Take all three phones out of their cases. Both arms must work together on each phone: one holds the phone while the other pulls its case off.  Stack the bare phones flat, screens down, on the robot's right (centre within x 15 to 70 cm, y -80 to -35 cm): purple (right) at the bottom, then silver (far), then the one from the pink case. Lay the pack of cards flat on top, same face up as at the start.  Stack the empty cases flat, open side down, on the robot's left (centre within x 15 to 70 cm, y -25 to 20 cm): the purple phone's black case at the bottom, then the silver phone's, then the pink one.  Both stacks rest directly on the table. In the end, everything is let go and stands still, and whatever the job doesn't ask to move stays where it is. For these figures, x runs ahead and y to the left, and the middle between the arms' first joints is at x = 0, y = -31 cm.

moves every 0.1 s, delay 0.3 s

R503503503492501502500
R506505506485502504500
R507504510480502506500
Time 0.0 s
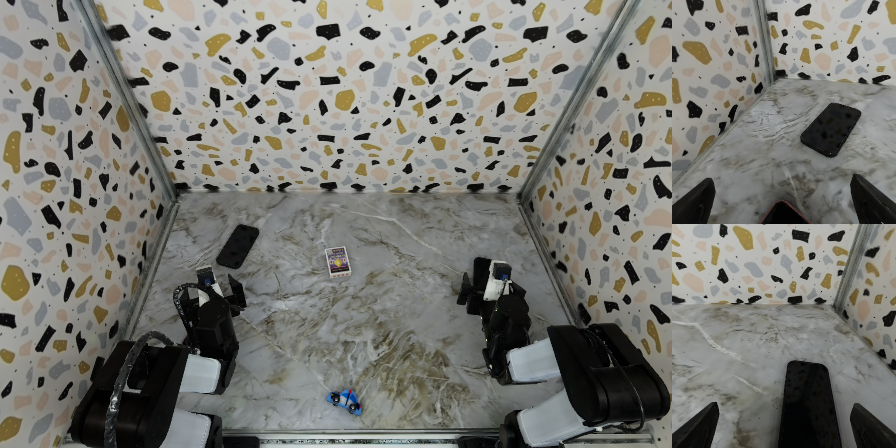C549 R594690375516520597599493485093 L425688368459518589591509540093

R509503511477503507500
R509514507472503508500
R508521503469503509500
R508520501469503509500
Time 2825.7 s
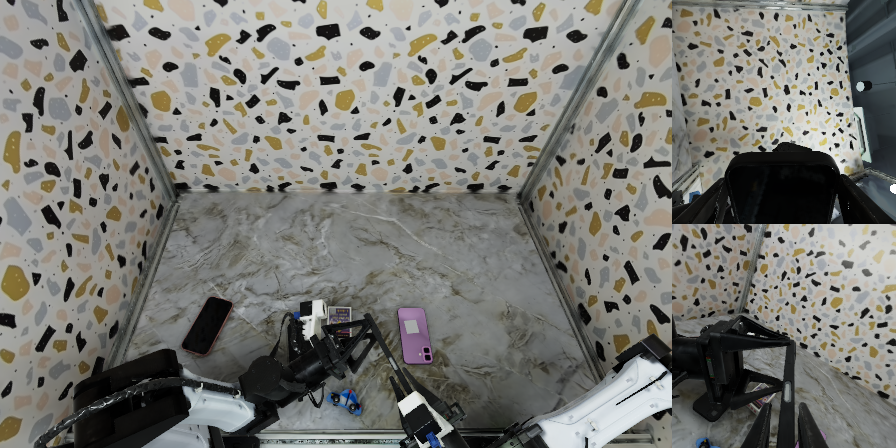C549 R524646300452500588582464545019 L517653323584469545473405484074

R503499501494501512500 L514524506488501522490
R503498502494501513500 L515525506488501522490
R503498502494502513500 L514526505487501523490
R503498502494502513500 L514529505487501524490
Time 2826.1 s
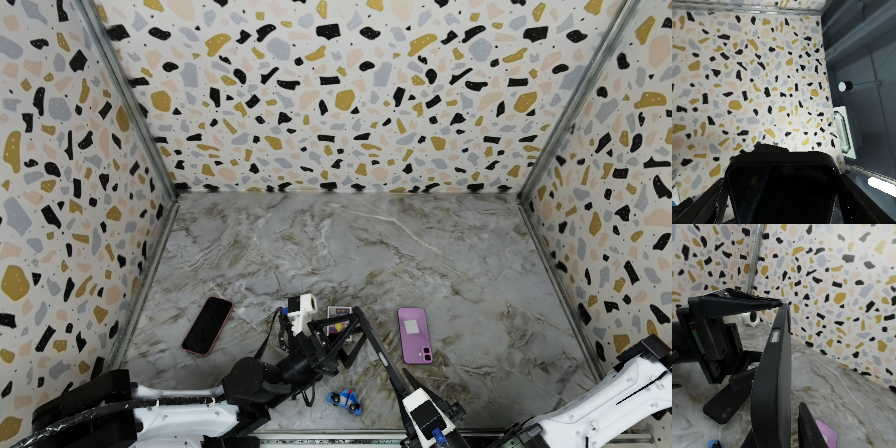C549 R524646299451500587584472547019 L512644321581463545468407481074

R503498501494502512500 L512530505486501525490
R503498501496502509500 L511530505488501522490
R503498501497502506500 L510530504489501518490
R503498501499502503500 L509529503491501516490
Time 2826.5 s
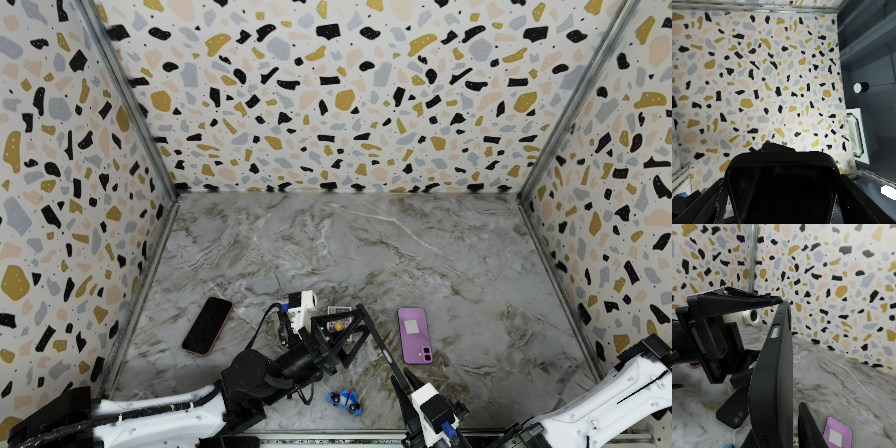C549 R525646300451500587586484549019 L513643321584472546476404486074

R503498501 L507524502492501513490
R502497501 L506520502493501512490
R501495501 L506517502494501510490
R500495500 L505516501495501509490
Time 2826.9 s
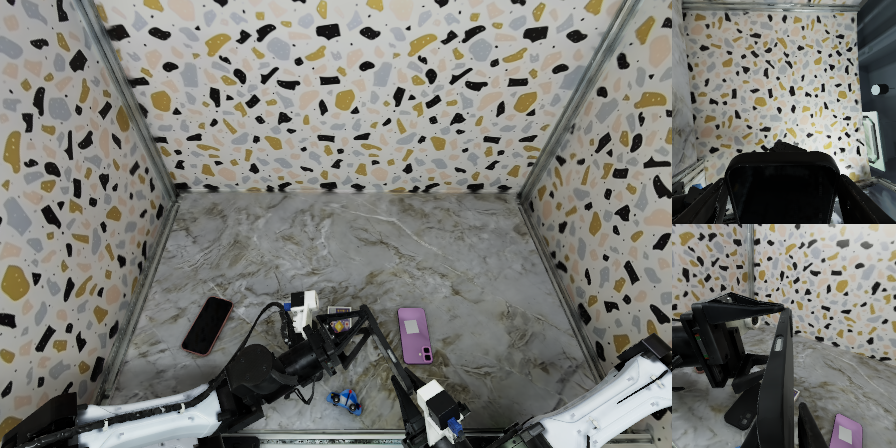C549 R525646300451500587587491549019 L514646322586481547484402490074

R500496500 L504518500495501509490
L503520500495501509490
L503519501496500508490
L502516501497500507490
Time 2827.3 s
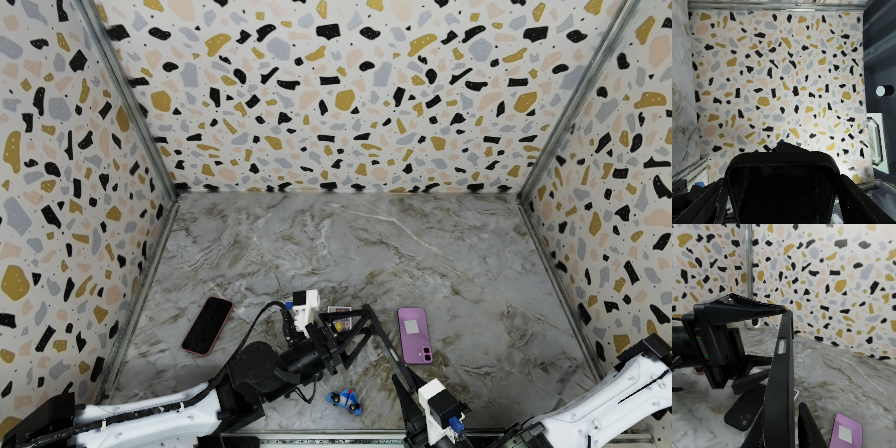C549 R525646300452500588587491548019 L515646322587484547486401492074

L502512501498500505490
L501508501499500504490
L501503500
hold
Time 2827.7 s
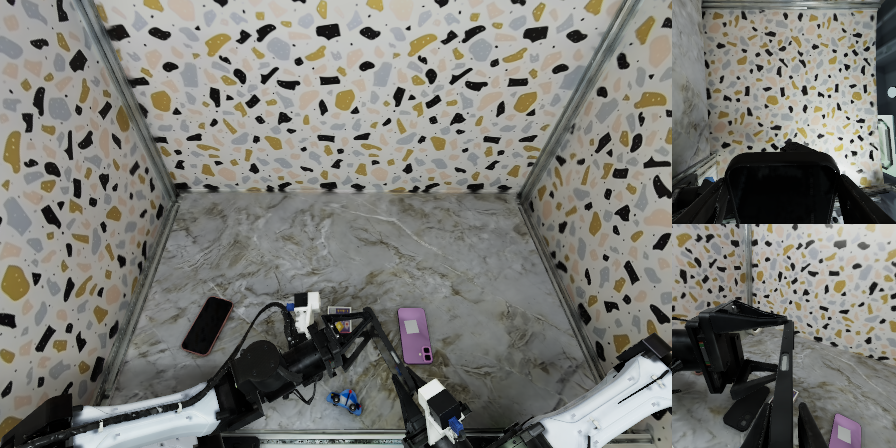C549 R525646300452500588587491548019 L516649322587490547491401495074

hold
hold
hold
L498499503
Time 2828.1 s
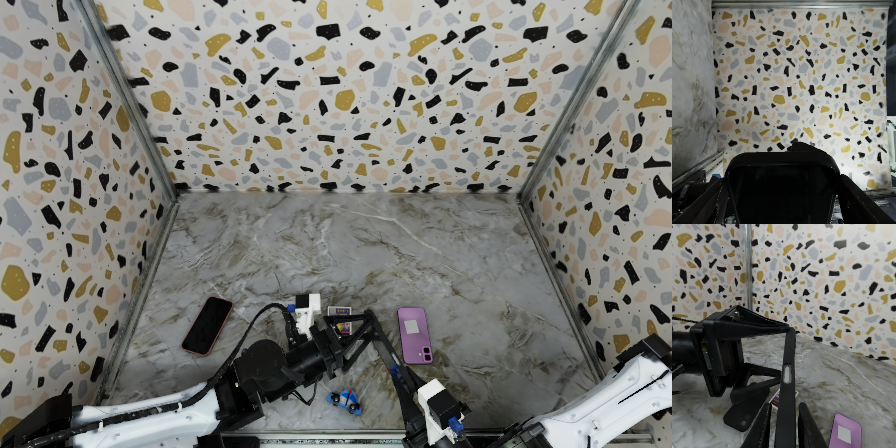C549 R525646300452500588587491548019 L516651322588493547494400496074

L497499505
L496499508
L496499507
L498499503
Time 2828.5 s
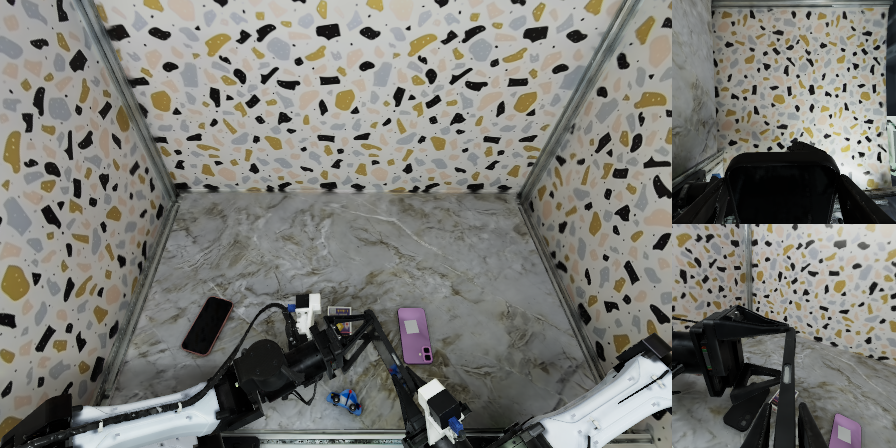C549 R525646300452500588587491548019 L516651322588493547494400496074

hold
hold
hold
hold
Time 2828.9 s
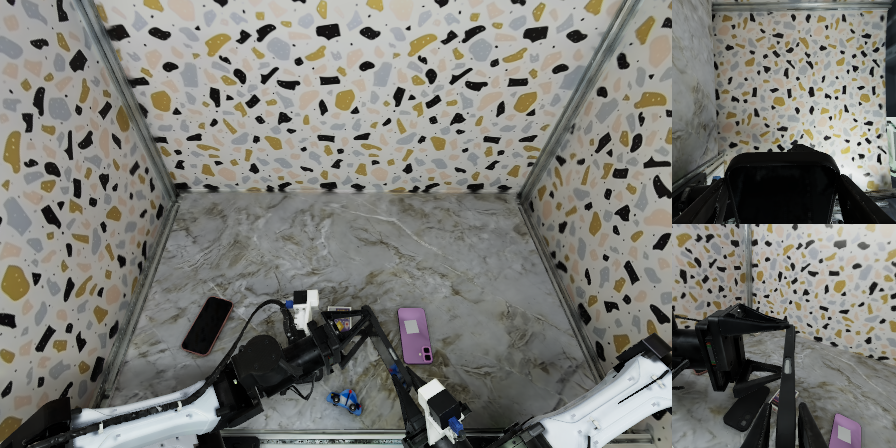C549 R525646300452500588587491548019 L515651324588493547494400496074

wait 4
R501499501500500501481
R501499500500500501481
R500500500500500500492
R500501500500499499492
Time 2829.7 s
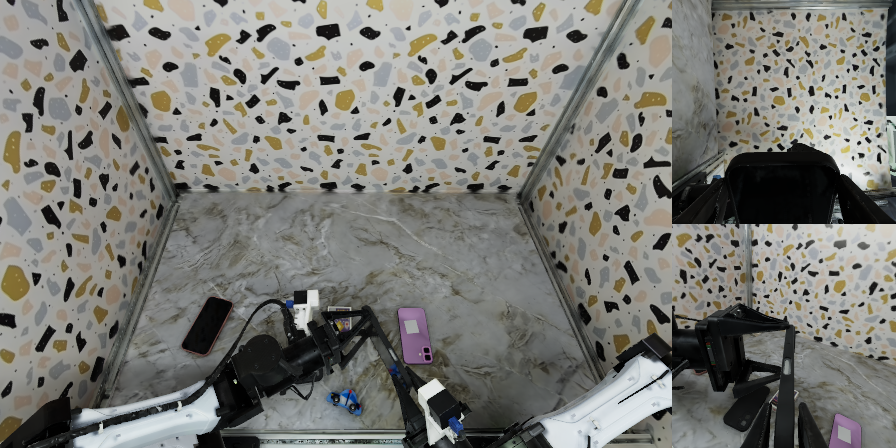C549 R525646300452500588588491548014 L515651324588493547494400496074

R500501500500499500492
hold
R500502500 L500502500
R500503500 L500503501
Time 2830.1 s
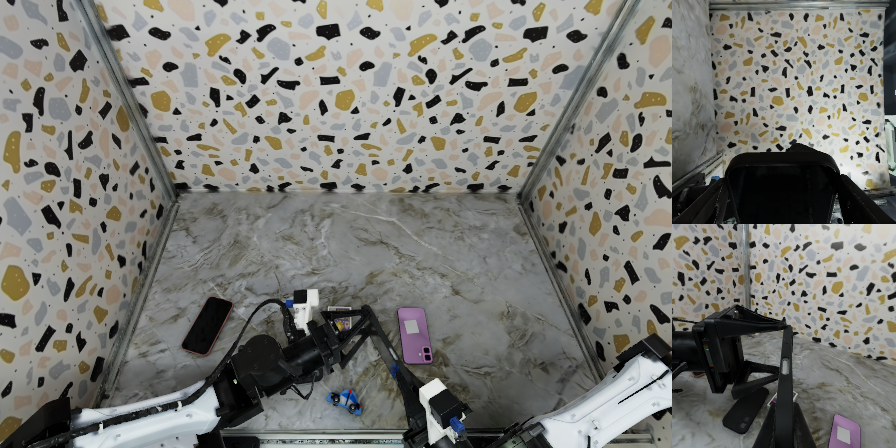C549 R525645300453499588588492547009 L515650324588492547493400495074

R500504500 L500503501
R499503500 L500503500
R499502499 L500502500
R499502499
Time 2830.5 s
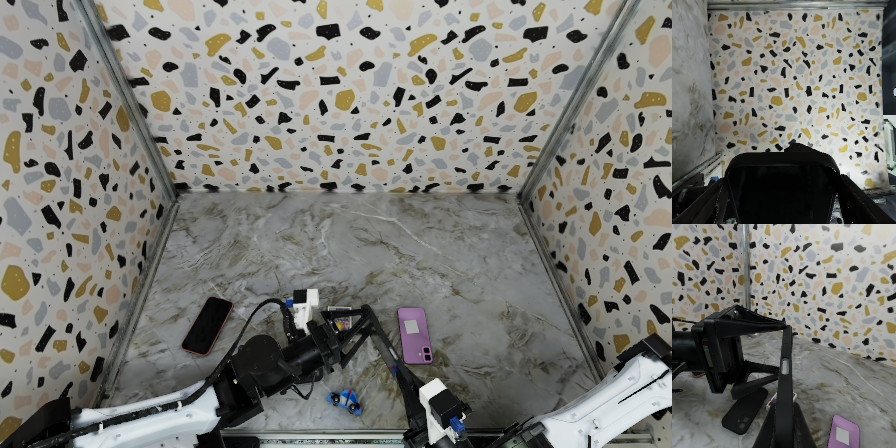C549 R526645300453499588588491547009 L515650324588491547493400495074

R499502499
R498502499
R498501499
R498501499
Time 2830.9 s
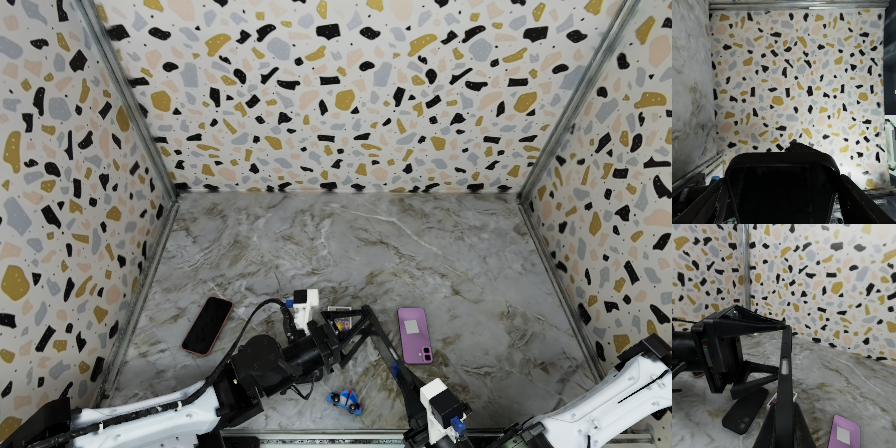C549 R526645300453499588588492547009 L515650324588492547493400495074

R498501499
R498501499
R498501499
R498501499
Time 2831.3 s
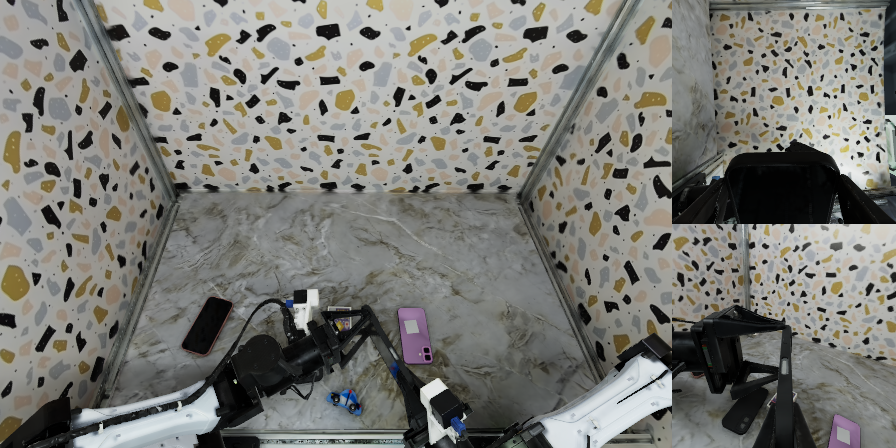C549 R526645300453498588588492547009 L515650324588492547494400495074

R498501499 L507499505500503500490
R498501499 L514496509500506500490
R498501499 L520495513500508499490
R496501497 L522495514500508498490
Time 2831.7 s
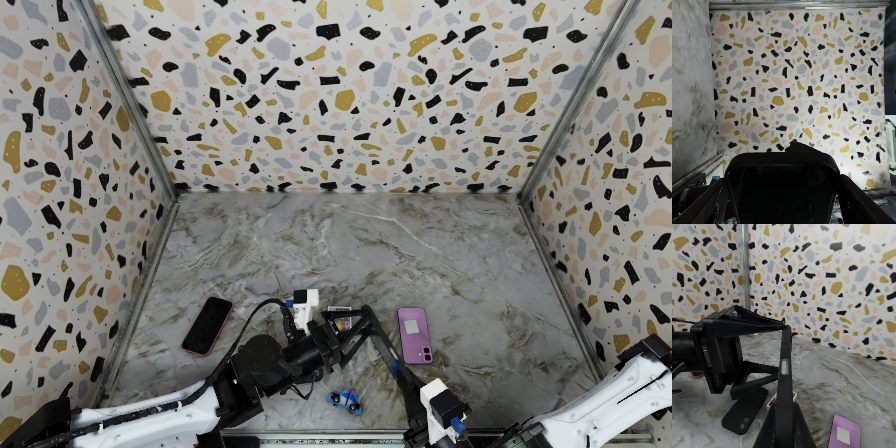C549 R526645300453498588588492546009 L515650324588492547494400495074

R493503494499495499493 L524496513500509498490
R490504490498494500492 L526496513500509498490
R488503488498493501492 L520496508500507499490
R485504485497492502492 L520497507500506499490
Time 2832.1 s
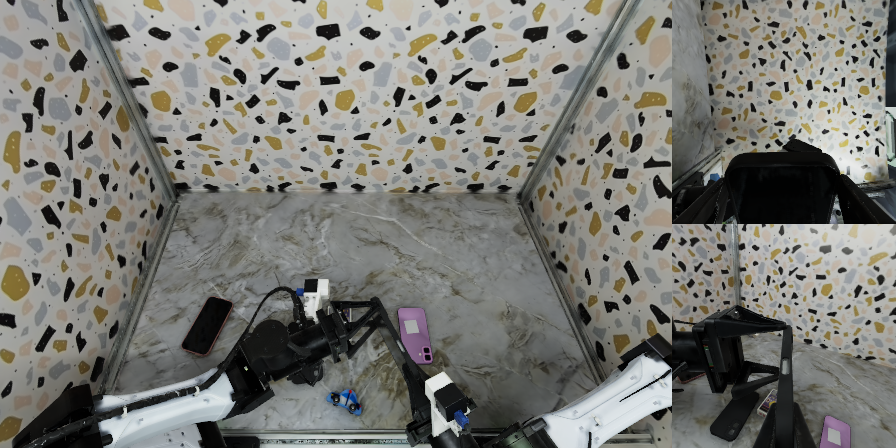C549 R529644303458497591591491542009 L520649328591491540493400494074

R483504483497492502492 L519497508500504500490
R483505482497491503492 L522497510500505500490
R482505481496491503492 L519496507500504500490
R482505480496490503491 L519498507
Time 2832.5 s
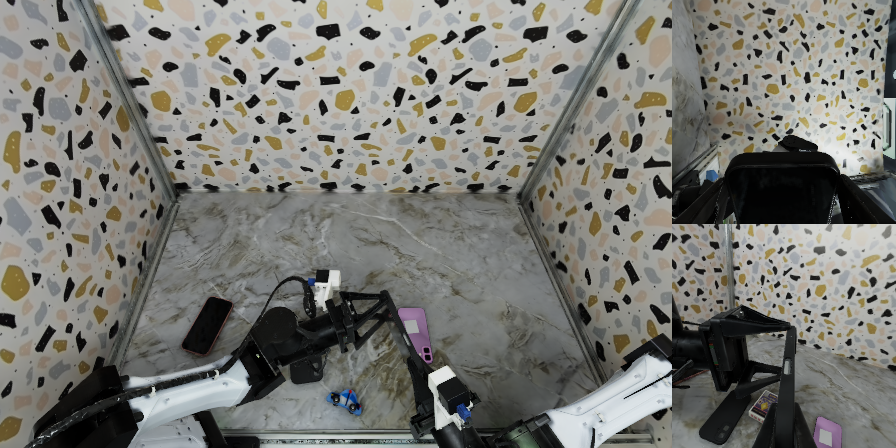C549 R531644305461497592591489539009 L524648331593489534490401494074

R481505480496490503491 L518498507500502500490
R481505480496490503491 L520497508
R480504480496490504490 L520496508500502500490
R480503479496490504490 L520495508500502500490
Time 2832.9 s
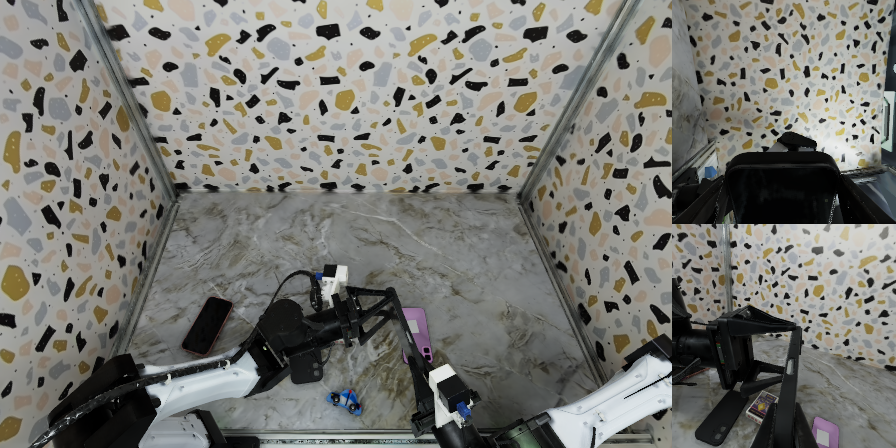C549 R531644306461497592592488538011 L526648332595488529490401494074

R480503479496490504490 L519495508
R480503479496490504490 L516495507
R480503479496490504490 L513495507
R480503479496490504490 L512496506
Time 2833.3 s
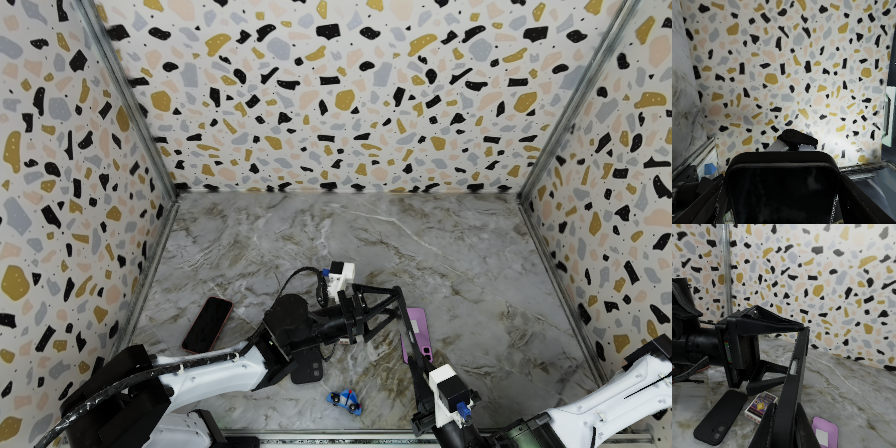C549 R531644306461497592592488538013 L529648333596488525490401494074

R480503479496490504490 L512496506
R480503479496490504490 L512496506
R480503479496490504490 L512496506
R480503479496490504490 L512496506
R480503479496490504490 L512496506
R480503479496490504490 L512496506
R480503479496490504490 L512496506
R480503479496490504490 L512496506
R480503479496490504490 L512496506
R480503479496490504490 L512496506
R480503479496490504490 L505496503499495500490
R480503479496490504490 L499497501499493500490
R480503479496490504490 L494498499499491500490
R480503479496490504490 L495499500499492500490
R481503481497491503490 L494499500499492499490
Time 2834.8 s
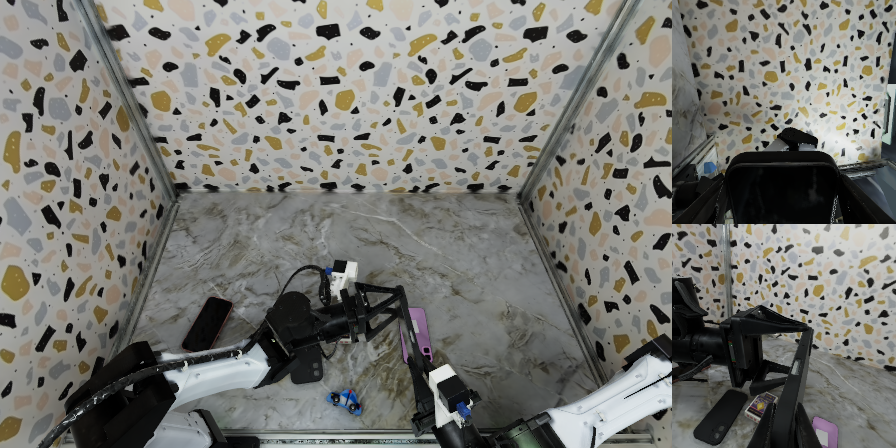C549 R531644306461497592592488538014 L530648333596489524490401494074

R483503484497492503490 L494499501499492499490
R484503484497492502490 L492499500499491499490
R485504485497493502490 L492500500499491499490
R486504487497493502490 L492500500499492499490
